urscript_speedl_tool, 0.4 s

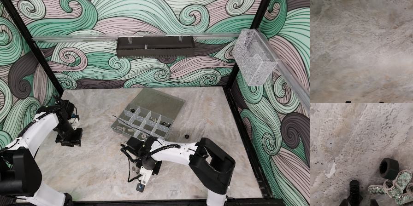R -42 846 303, -6 100 3, -94 -7 33, 25. L -385 764 395, 0 100 -2, 100 0 6, 31. Camera 881, -1 76 65, 100 2 0

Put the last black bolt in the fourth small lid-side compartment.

speedl(in_tool([0.001, -0.006, 0.020, 0.07, 0.02, 0.00]), a=5) # right
rq_move(186) # right
speedl(in_tool([0.000, 0.000, 0.000, 0.00, 0.00, 0.00]), a=5) # left
rq_move(172) # left
